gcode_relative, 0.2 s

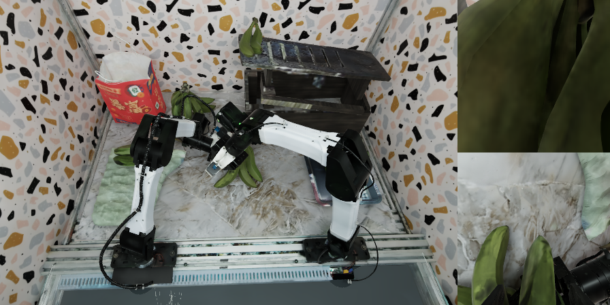R 265 60 138, 4 46 -89, 61 70 38, 55. L 349 10 50, -30 -92 -26, -95 28 12, 61. Camera -179 46 851, 56 -2 -83, -3 -100 0

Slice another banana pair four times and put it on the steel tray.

T1 G91 G1 X6.0 Y0.2 Z-18.0 A-0.4 B0.6 C0.3 S49.5
T2 G91 G1 X0.0 Y0.0 Z0.0 A0.0 B0.0 C0.0 S54.4
